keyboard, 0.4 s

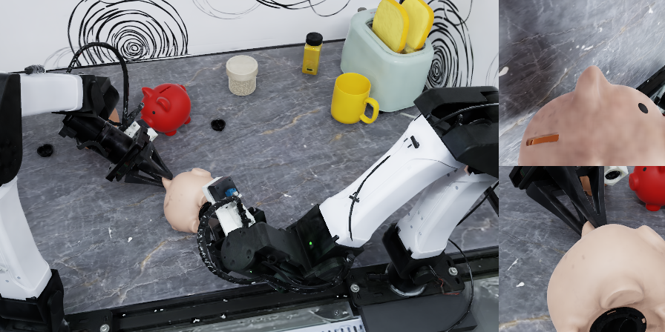R -68 645 428, -65 33 69, 73 3 68, 8. L -164 672 544, 74 65 -16, 67 -71 22, 18. Camera 780, 0 76 65, 100 0 0

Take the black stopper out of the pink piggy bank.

R> d5 f14 w3 e1 l1 x1 L> a13 f1 w11 i3 e2 l3 x18
